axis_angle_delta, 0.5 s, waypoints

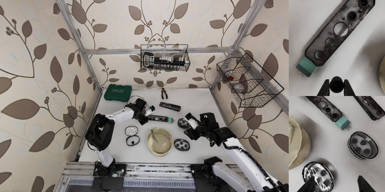R 211 -205 149, 48 36 -80, 60 -80 -1, 60. L 324 75 80, 23 -37 -90, -84 -54 1, 20. Camera -145 48 887, 66 4 -75, 1 -100 -4

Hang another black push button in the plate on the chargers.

right rotation: -0.23 0.96 0.12 0.1; gripper: 6.0
left position: 4.1 -4.0 0.0; rotation: -0.03 -0.06 -1.00 26.9; gripper: 1.7
